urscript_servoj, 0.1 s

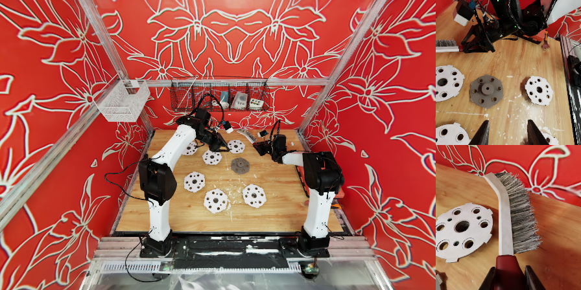R joints 6 124 72 19 -24 -12, 545 -185 71, 73 49 -49, 53 -84 -5, 30. L joints -21 118 116 -65 47 41, 391 27 240, 0 -78 -62, -95 -19 24, 36. Camera -60 64 791, 64 1 -76, 0 -100 -1
servoj([0.0975, 2.1697, 1.2558, 0.3241, -0.4269, -0.2096]) # right
rq_move(172) # right
servoj([-0.3647, 2.0575, 2.0183, -1.1260, 0.8178, 0.7228]) # left
rq_move(155) # left

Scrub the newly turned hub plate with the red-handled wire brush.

servoj([0.0832, 2.2531, 1.2937, 0.3315, -0.3845, -0.2336]) # right
rq_move(255) # right
servoj([-0.3476, 2.1530, 2.1286, -1.2418, 0.9268, 0.7312]) # left
